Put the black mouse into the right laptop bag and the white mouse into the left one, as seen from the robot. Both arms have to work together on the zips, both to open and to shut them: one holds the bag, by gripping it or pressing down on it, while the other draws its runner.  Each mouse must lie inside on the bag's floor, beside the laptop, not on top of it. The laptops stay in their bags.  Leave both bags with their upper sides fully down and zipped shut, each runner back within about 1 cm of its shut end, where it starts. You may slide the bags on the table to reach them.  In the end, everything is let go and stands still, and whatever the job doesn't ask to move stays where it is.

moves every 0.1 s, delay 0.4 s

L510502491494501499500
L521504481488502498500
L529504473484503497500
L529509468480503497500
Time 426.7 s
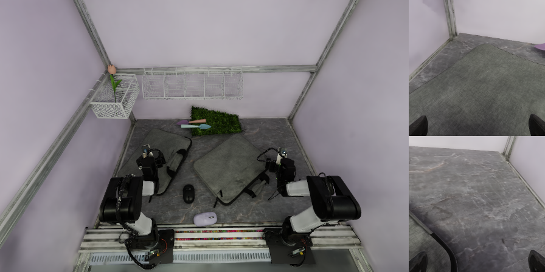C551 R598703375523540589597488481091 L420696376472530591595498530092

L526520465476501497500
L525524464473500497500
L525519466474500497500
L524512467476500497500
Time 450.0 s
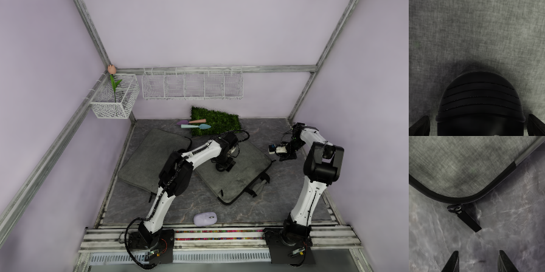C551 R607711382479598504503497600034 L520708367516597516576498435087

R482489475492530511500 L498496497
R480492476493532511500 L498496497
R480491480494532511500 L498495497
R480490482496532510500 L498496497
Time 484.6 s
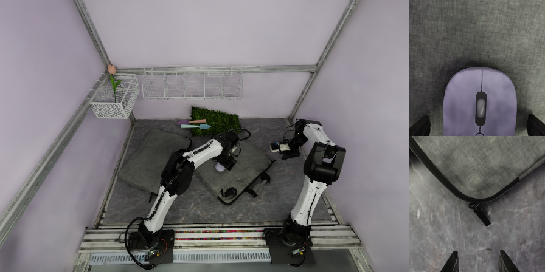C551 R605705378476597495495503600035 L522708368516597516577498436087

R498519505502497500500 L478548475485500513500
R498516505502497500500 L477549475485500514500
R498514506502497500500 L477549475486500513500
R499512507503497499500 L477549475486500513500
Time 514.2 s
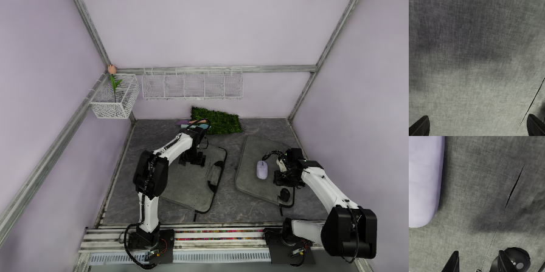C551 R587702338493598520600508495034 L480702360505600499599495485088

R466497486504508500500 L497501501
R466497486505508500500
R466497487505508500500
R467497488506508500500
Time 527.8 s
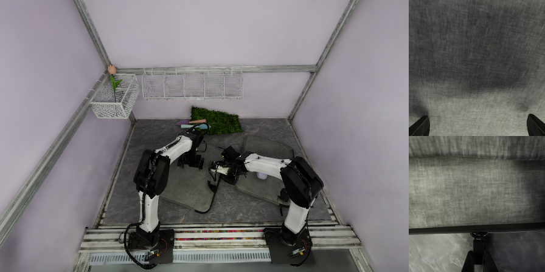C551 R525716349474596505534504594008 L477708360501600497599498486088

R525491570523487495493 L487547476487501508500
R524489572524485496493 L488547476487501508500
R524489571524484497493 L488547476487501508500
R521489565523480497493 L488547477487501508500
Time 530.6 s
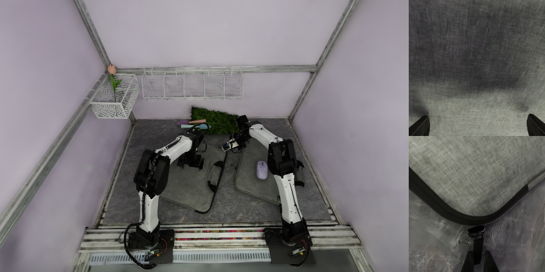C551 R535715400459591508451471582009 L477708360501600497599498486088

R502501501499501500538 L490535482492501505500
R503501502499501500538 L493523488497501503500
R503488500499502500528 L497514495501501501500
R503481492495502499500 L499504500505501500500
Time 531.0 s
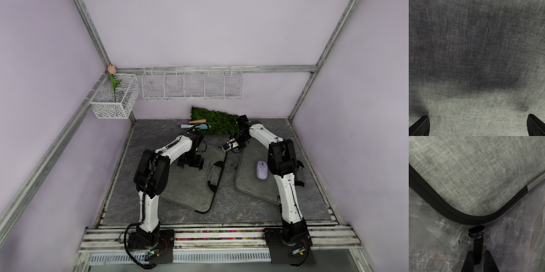C551 R535715400459591508450471581009 L477708360501600497599498486088

R502472486493501498500 L499490499503501500500
R503464482492501498500 L500477499
R507473475489507498500 L511470497503503500500
R512483468487512499500 L522466495504505500500
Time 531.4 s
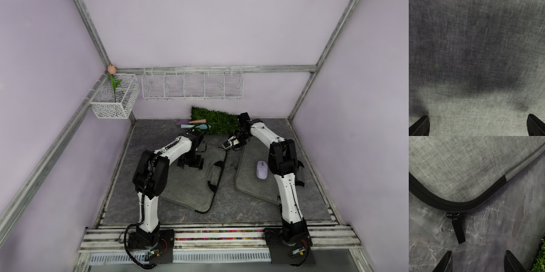C551 R536711405457589514451464579045 L477708360502600499599498486088

R515490465486520500500 L533472489504508500500
R517488467488525501500 L538479485504508500500
R516485473491529502500 L538485486503508501500
R516487478493531502500 L537488488504507501500
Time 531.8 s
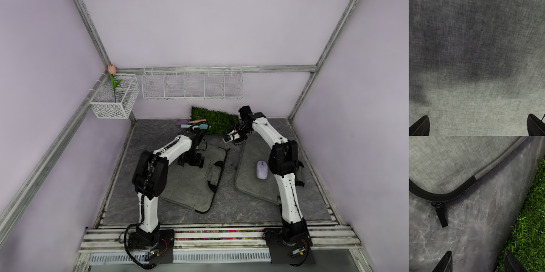C551 R535700406456588516452462579046 L479704361503600501599497485088

R518491480493532502500 L538491490504507501500
R519494480493533502500 L537495490503507502500
R520495481493533502500 L523498493502504502500
R519494480493533502500 L509500497
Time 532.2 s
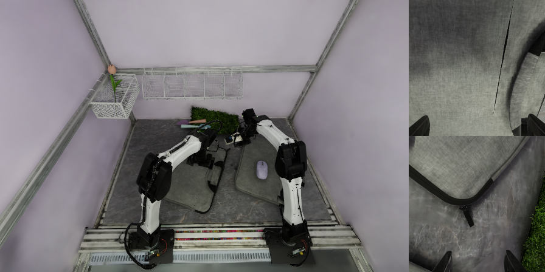C551 R539698398457589515468469590046 L492698357505600504597496474088

R519494480494533502500 L498500499
R519494480494533502500 L496500501
R520495479494533502500 L496500501
R520496480494534503500 L497500502
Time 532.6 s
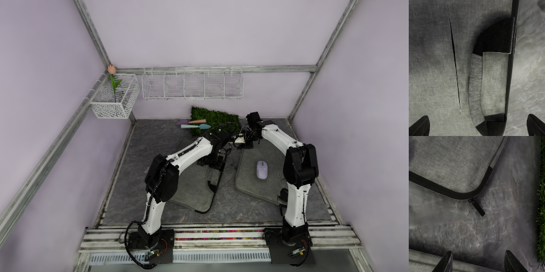C551 R543697393459588523494473596046 L505696354506600506594496466088

R521497479494534503500 L497500501
R521498478494534503500 L498500501
R522497479494534502500
R522498478494534502500
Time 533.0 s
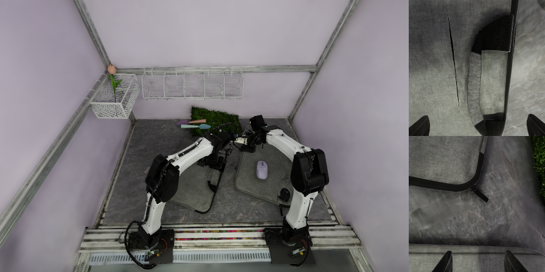C551 R547695388463588530521476595046 L504696354505600506594497467088

R521498478494533502500
R521499476494533503500
R521500476494533503500
R521500476494534503500
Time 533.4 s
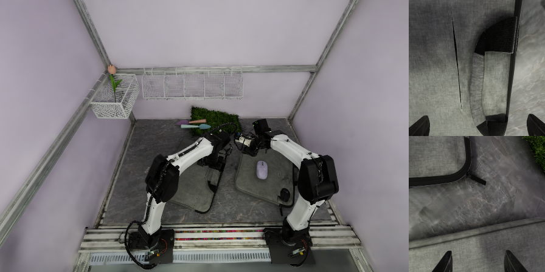C551 R552694384469588536547481586046 L504696354504600507594498467088

R521500476494534502500
R521501475494534502500
R522502473493533502500
R522503470492533502500
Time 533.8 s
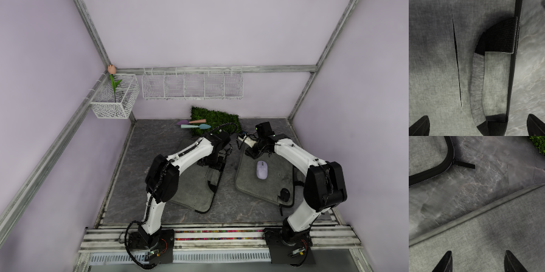C551 R557692379476588540569486571046 L504696354504600507594498467088

R522503469492533502500
R522504468492533501500
R522505468492533501500
R522505467492533501500
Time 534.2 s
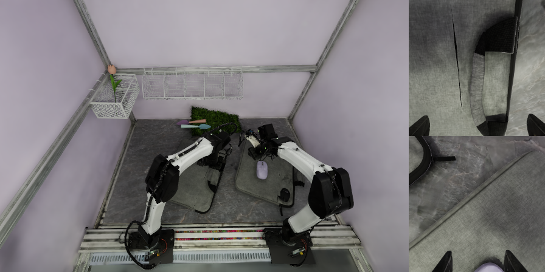C551 R561691376484589544587492549046 L504696354504600507594498467088

R518506472493525500500
R517505473493523499500
R516505474494522499500
R517505473494522499500
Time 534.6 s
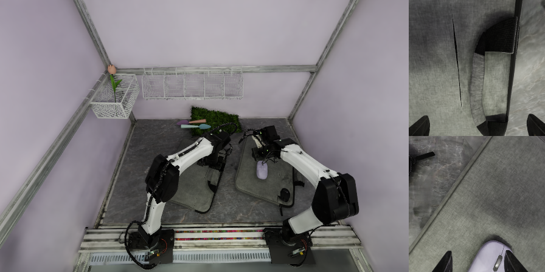C551 R566689372492590543597497524046 L504696354504600507594498467088

R514504476495517498500
R514504477495516497500
R514505478495515497500
R515505477495516497500
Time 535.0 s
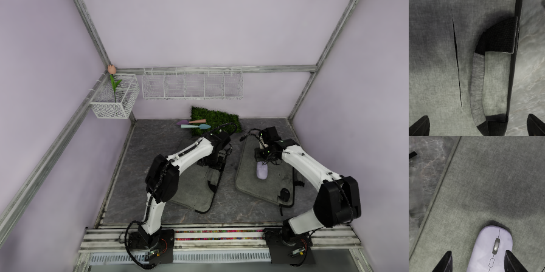C551 R569689368497591541600501505046 L504696354504600507594498467088

R515504477495517497500
R515503477496515497500
R513504479496512497500
R511504482497509496500
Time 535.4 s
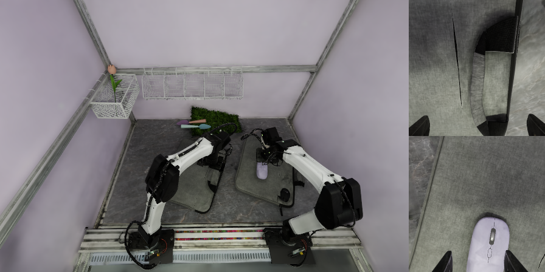C551 R570689366500592539600503493046 L504696354504600507594499467088

R511505483496507496500
R511506483496506495500
R510506484496505495500
R509504486497504496500
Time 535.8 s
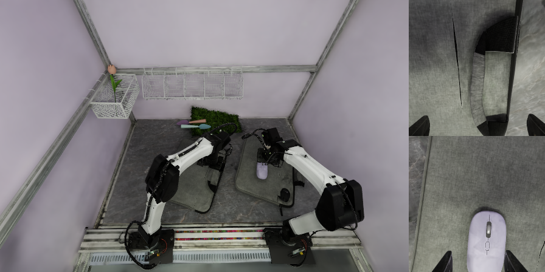C551 R571688364502593538599505484046 L504696354504600507594499467088

R505502491499503497500
R502500496
hold
hold
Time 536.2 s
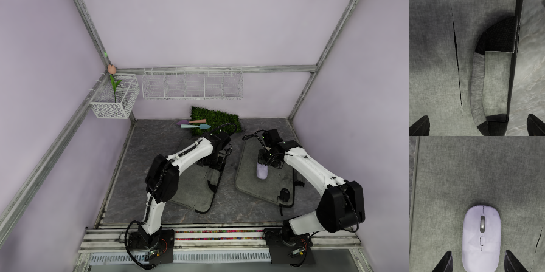C551 R573690362505593535598502480046 L504696354504600507594499467088

hold
hold
hold
R499501501500499500540 L500514499500500500462
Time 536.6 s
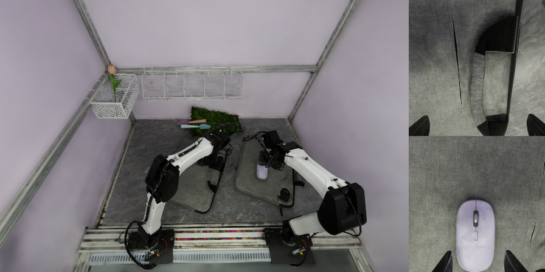C551 R574690360508593535598500478046 L504696354504600507594499467088

R499501501500499500540 L501528497500500500462
R498511500500498500527 L501539498500500500480
R497519500500497500507 L505537504
R497519500 L508526509503499497500
R497519503501497501500 L509516510503499497500
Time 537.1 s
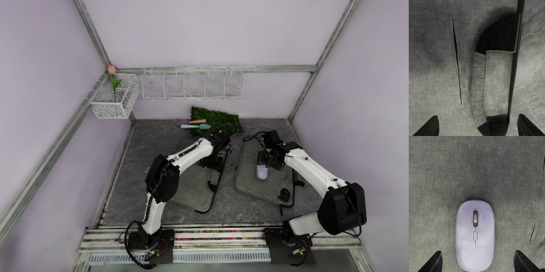C551 R574690360508593535597500478074 L503699353503600506594499467061

R497518506502497501500 L507511508502499498500
R497520505501497501500 L505510505
R497514505 L503510503
R497513506 L502510502
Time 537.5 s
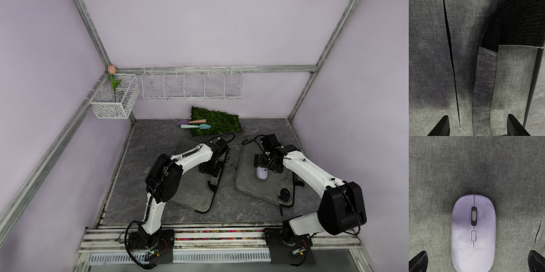C551 R574695358509594533598499478090 L502708351502600505594500467051

R497512505 L502510502
R497514504 L502509501
R497514503 L502509501
R497514503 L502509501
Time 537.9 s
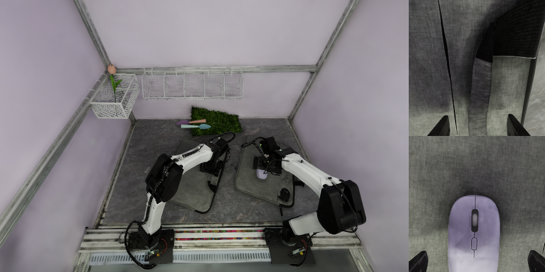C551 R574699359508594534598499479090 L503708353504600507594499467051

R498514503 L501509502
R497512503 L501508502
R497509503 L501508502
R497506503 L502508501
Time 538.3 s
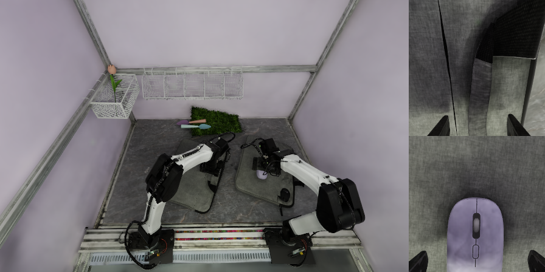C551 R574702359508593535598499480090 L503708353504600507594499467051

R498505502 L502508501
R498505501 L502508501
R498505501 L502508502
R498505501 L501509502
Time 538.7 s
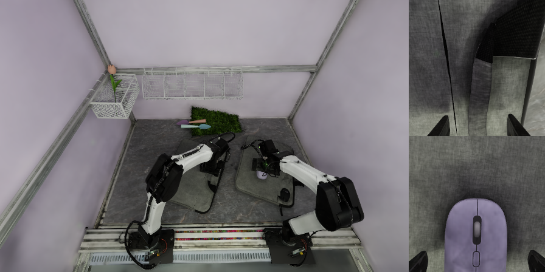C551 R574704359508593535598499480090 L503708353504600507594499467051

R499504501 L501509502
L502508501
L502508501
L502508501
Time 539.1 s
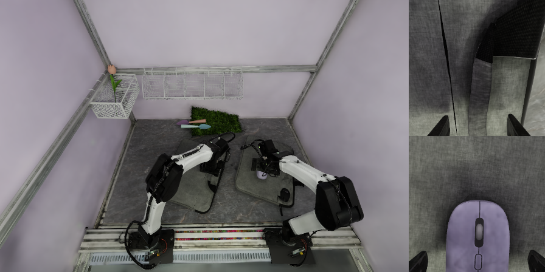C551 R574704359507593535598500480090 L503708353504600507594499467051

L501508502
L501508502
R500500499500500500460 L501503502500500500460
R500500499500500500460 L502498501500500500460
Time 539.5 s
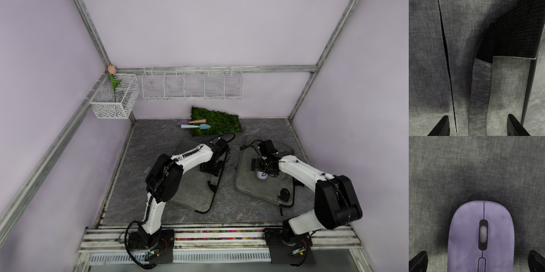C551 R573705360506594535598500482090 L503708353504600507594499467051

R500500499500500500460 L500499500499500501469
R500499500500501500460 L500499501499500501484
R497487497501501500460 L500499501500500501485
R494475495501501500460 L501499502500500501485
R485475486502502503490 L501499502
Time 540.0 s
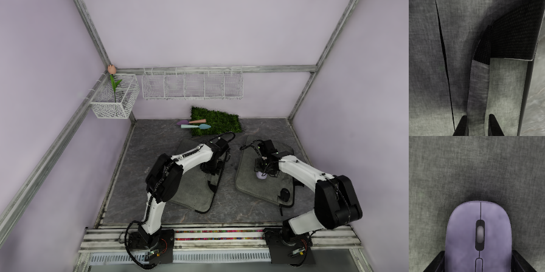C551 R573705360506594535598500482057 L503708353505600507594498467017

R476475481504504505490 L500499502
R470480477506506507490 L500487502498500495490
R470488473505508507490 L499474502497500490490
R473495471503509506490 L498462502495500484490
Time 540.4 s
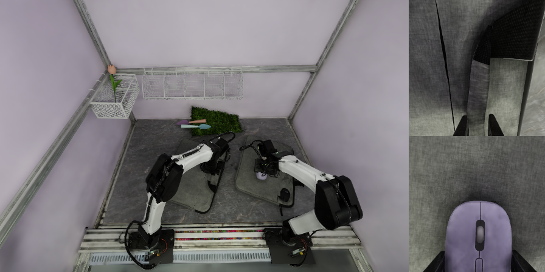C551 R572704358506594533598500482057 L503708353504600507594498467017

R475495473504510506490 L496451503495500480490
R475494475505511507490 L495444501494501477490
R475492476506511507490 L494443499494502477490
R474492477506511507490 L493444498494502477490
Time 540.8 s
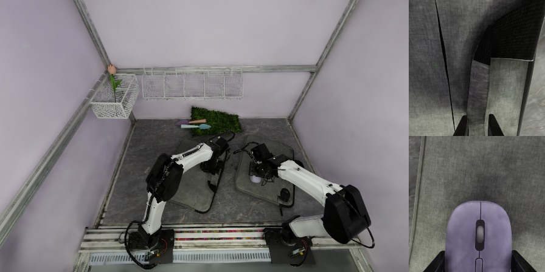C551 R561700351500593537598507483057 L503707353506600505595496468017

R474492478506511507490 L491445498494503478490
R475492478506512507490 L489446497495503477490
R475492479507512508490 L487446497495503477490
R476492479507512508490 L491458494497503483490
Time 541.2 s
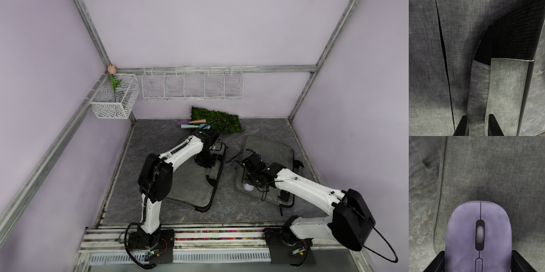C551 R551700341495592538597513481057 L501696356524597499593477471017

R476492480507513508490 L496469492498503489490
R474492481507513508490 L500479491500503493490
R473493482507513508490 L501481491501503495490
R471492483507512508490 L501482491501503495490
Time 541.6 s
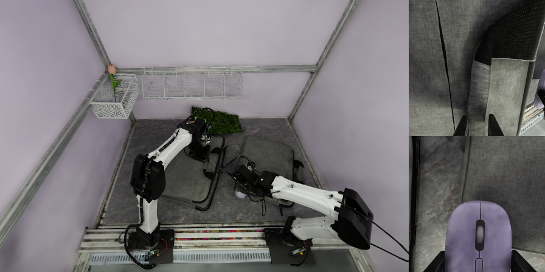C551 R540700331491591541596520478057 L497684358542591494587458474017

R469489485508512510490 L501482491501503495490
R477486495508511509490 L502482491501503495490
R479491496507510508490 L502484492501503496490
R481494497507510507490 L503488494501502497490
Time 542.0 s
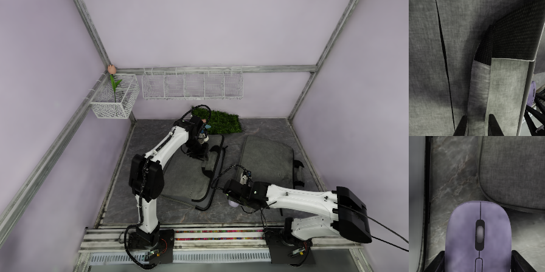C551 R532701321488589544593525474057 L496682358545589493586455475017

R479497495507508507490 L504492498501501497490
R484494498506507507490 L504496501
R487495503506506506490 L504498502
R490496504506505505490 L504498503
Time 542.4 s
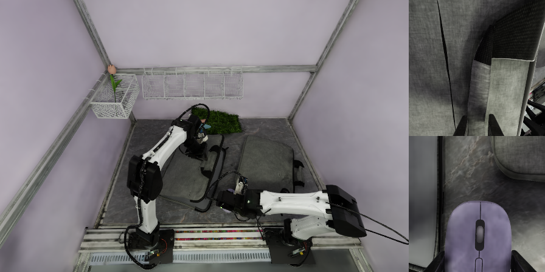C551 R525702316486587547590531470057 L495680357547588492584453473017

R490500503506504504490 L504498503
R492501502505504503490 L504498502
R494501503505504503490 L503499502
R496502503505504502490 L502499502
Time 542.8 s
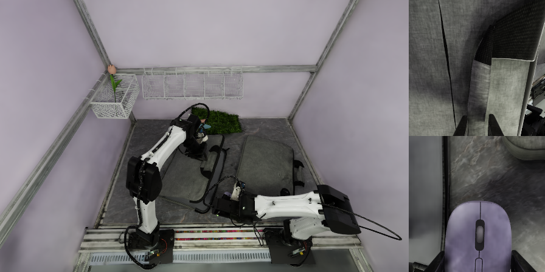C551 R521704313485586549588534467057 L495678356547588491584452473017

R497503502505503501490 L502499502
R498503502505503501490 L502500502
R500500503505503501490 L501500502
R501498504505503501490 L501500502
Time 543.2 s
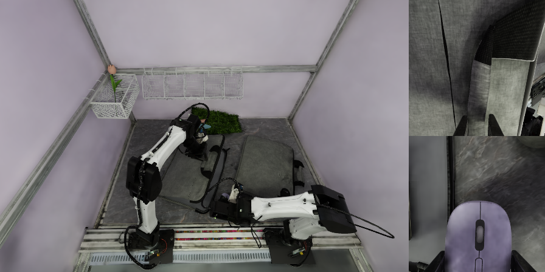C551 R518706312483585550587537466057 L495678356548587491583452473017

R501496505504503500490 L501500502
R501496505504502500490 L501500502
R501496505504502500490 L501500502
R501496504504502500490 L501500502
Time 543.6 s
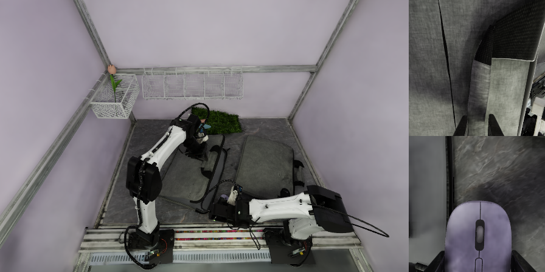C551 R517708312482585550586538466057 L495678356548587491583451473017

R501496504504502500490 L501500502
R501497503503501500490
R501498502
hold
